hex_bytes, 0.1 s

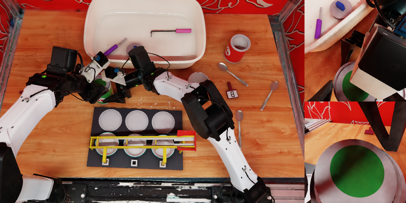R -152 820 372, -92 30 -24, -25 2 97, 76. L -160 753 368, 40 81 42, 70 2 -71, 71. Camera 860, 3 93 37, 100 -3 0

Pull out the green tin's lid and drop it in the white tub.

80080080080080080099D80080080080080080031A
